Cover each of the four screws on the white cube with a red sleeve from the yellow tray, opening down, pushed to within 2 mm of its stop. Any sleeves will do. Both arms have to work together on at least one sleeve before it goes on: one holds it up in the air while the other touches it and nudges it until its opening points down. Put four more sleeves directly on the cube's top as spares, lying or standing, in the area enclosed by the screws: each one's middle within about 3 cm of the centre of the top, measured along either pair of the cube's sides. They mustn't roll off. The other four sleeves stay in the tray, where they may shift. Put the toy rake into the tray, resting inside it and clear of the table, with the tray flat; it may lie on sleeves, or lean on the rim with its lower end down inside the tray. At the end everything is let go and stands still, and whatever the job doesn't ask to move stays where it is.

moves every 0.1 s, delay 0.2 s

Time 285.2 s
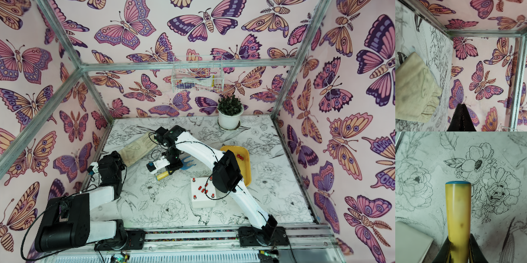C549 R466689347474595480451505587021 L392680372463523590491403521000

R528491517504527497490
R529493519504529497490
R530491520505530497490
R530490521505531497490
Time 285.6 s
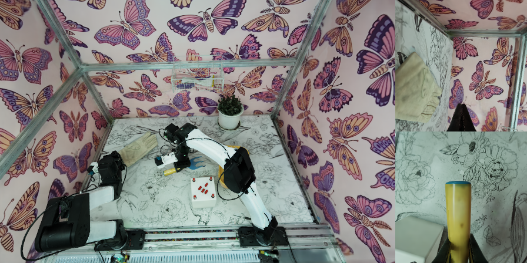C549 R475687349474595485471508596021 L392680372463523590491403521000

R530489521505531497490
R530490520505531496490
R532492520505531496490
R532492519505531495490
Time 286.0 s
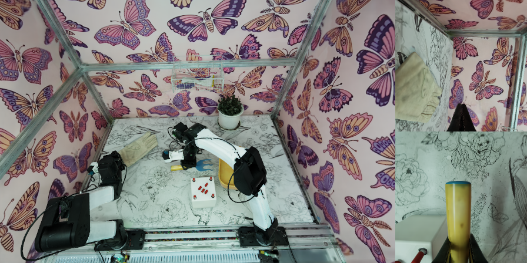C549 R484686351475596492499508600021 L392680372463523590491403521000

R533492519505531495490
R533492520505531495490
R535493519505531496490
R536493519505531496490
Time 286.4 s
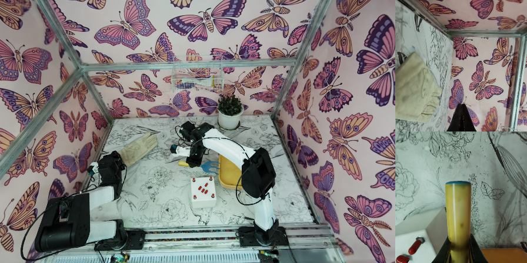C549 R492685354479598500527506596021 L392680372463523590491403521000

R536494518505531497490
R535494519506531497490
R536496519507531498490
R537496519507531499490
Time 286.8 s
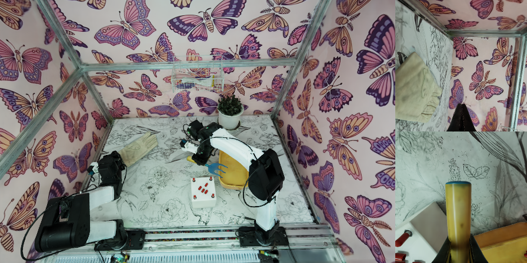C549 R502685357483598506553504585021 L392680372463523590491403521000

R537496519508531499490
R537495521509531500490
R536496521509531499490
R536496520509531499490
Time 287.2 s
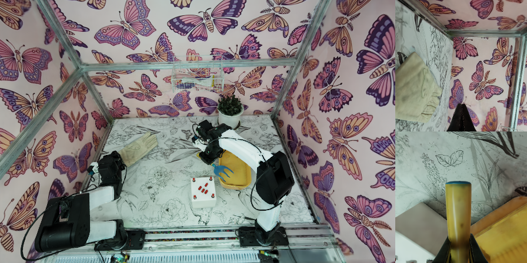C549 R512685359486598512575503566021 L392680372463523590491403521000

R536496521509531499490
R537497520509531499490
R539497520509531499490
R541498520509531499490
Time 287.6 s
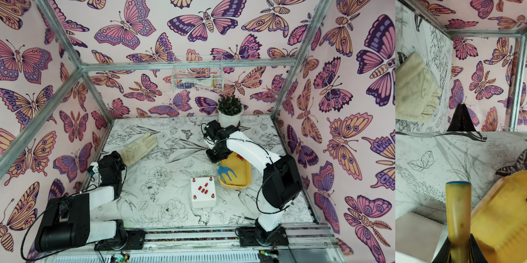C549 R521686362490598518590501543021 L392680372463523590491403521000

R543501521509530499490
R542503521509528499490
R536502519509523498490
R531502517509518498490
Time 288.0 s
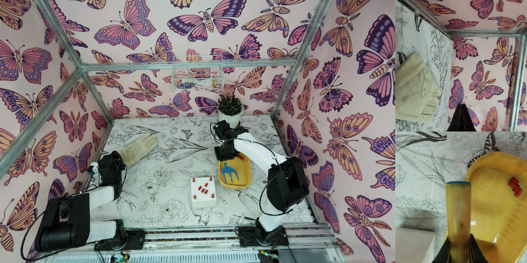C549 R532689365496597522599501516021 L392680372463523590491403521000

R526500516509515498490
R525499516508513498490
R523498515508511498490
R521497514508510498490
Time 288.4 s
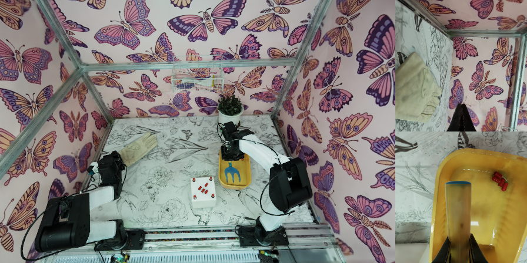C549 R538692367499597525600501503021 L392680372463523590491403521000

R518497512507508497490
R517496512507507497490
R517496512507507497490
R519497511506507497490
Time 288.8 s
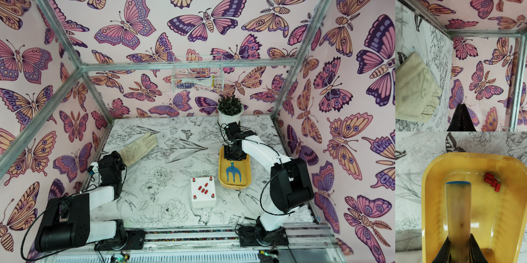C549 R542693368499596527600502496021 L392680372463523590491403521000

R518497510506507496490
R515495510506506496490
R513494509506505496490
R512494509505504496490
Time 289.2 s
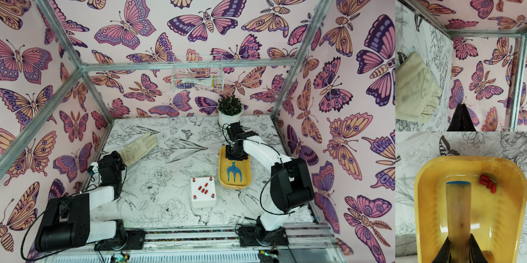C549 R544694369500596527600502493021 L392680372463523590491403521000

R512494508505504496490
R512494508505504496490
R512494508505504496490
R510494507504503497490
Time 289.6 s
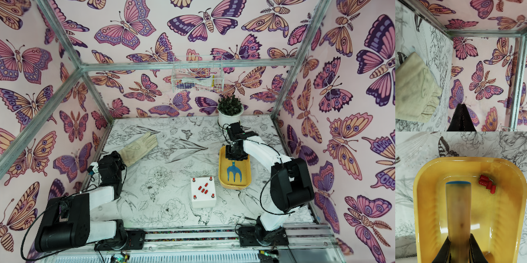C549 R544694370501596528600502492021 L392680372463523590491403521000

R506495505503502498490
R503498503
hold
hold
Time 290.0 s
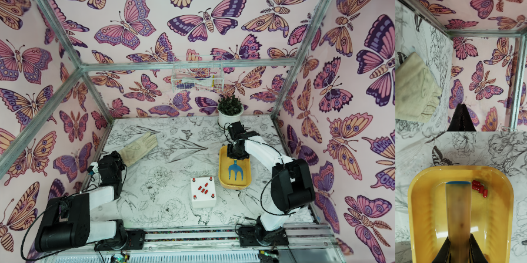C549 R547693371504595531599499489021 L392680372463523590491403521000

hold
hold
R500510497
R500520494
R500530494
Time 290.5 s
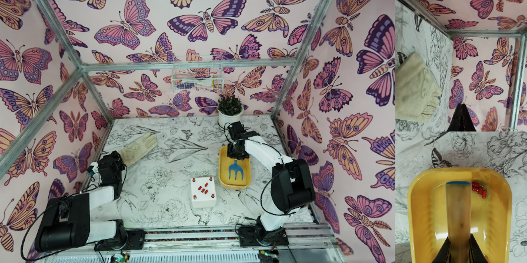C549 R547693372504595532599499489021 L392680372463523590491403521000

R499533498
R498531504
R497530506
R497528505
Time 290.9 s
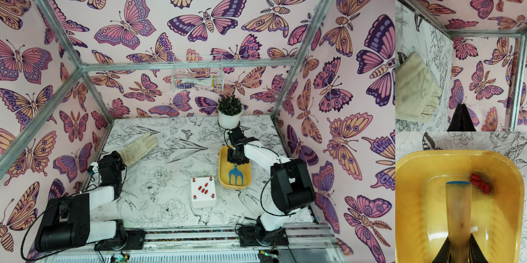C549 R547701369505595532599499489021 L392680372463523590491403521000

R498525504
R498521504
R498520503
R499518501
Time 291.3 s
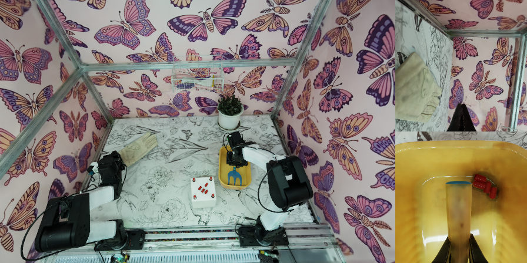C549 R547707370504594533599500489021 L392680372463523590491403521000

R499517500
R499517500
R499518500
R500518499
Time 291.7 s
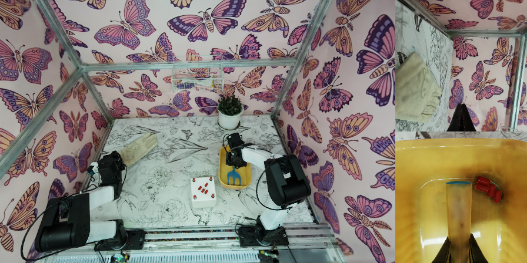C549 R547710371504594534599500489021 L392680372463523590491403521000

R500518498497499499490
R500515498
R500513498
R500511497497499499490
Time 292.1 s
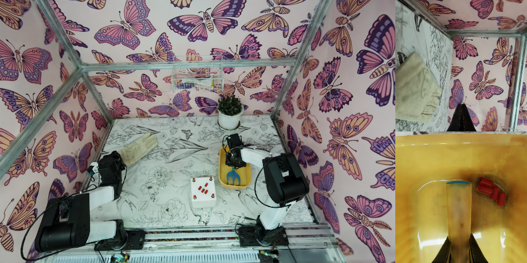C549 R547712372504594534599500488021 L392680372463523590491403521000

R500511496497499499490
R501511496497499499490
R501510496497499499490
R500506497
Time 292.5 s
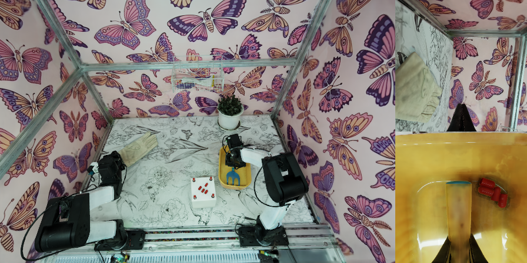C549 R547713371504594534599500488021 L392680372463523590491403521000

hold
hold
hold
R500500500500499500522
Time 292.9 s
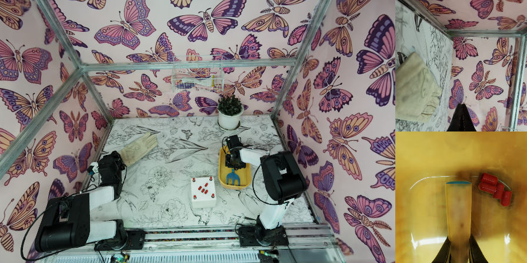C549 R547715371504595532599499488021 L392680372463523590491403521000

R500499500500499500522
R499499500500500500515
hold
R500490500
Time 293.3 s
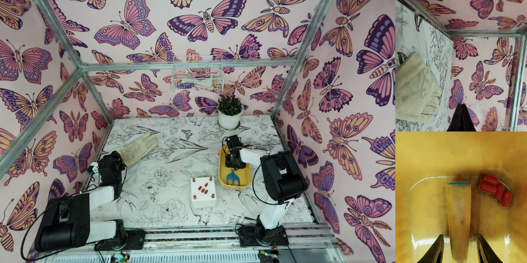C549 R547715371504595532599499489041 L392680372463523590491403521000

R500480500
R499465501
R498450504
R499440502
R501439495
